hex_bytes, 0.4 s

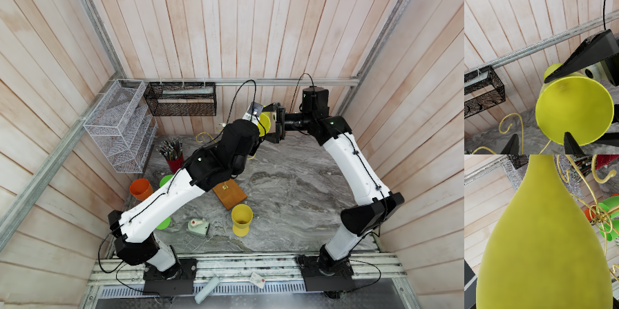R 88 433 489, -95 23 19, 11 87 -48, 80. L 44 402 441, 23 21 95, 92 27 -28, 37. Camera 882, 0 78 63, 100 0 0

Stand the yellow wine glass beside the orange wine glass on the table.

7F57F380080A8018033D98008008008008008009AB
